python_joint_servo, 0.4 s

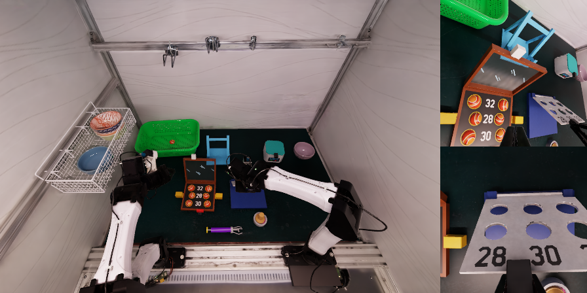R joints 54 95 77 -58 19 52, 254 -57 150, 40 -1 -92, -3 -100 0, 20. L joints 9 53 49 -40 33 -23, 275 257 241, 69 -44 -57, 2 -78 63, 0. Camera -129 57 874, 65 0 -76, -1 -100 -1
right.servo_j([0.936, 1.653, 1.343, -1.013, 0.336, 0.915])
right.gripper.move(0.020)
left.servo_j([0.155, 0.917, 0.861, -0.697, 0.570, -0.397])
left.gripper.move(0.000)

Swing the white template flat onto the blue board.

right.servo_j([1.021, 1.635, 1.142, -0.847, 0.275, 1.021])
right.gripper.move(0.018)
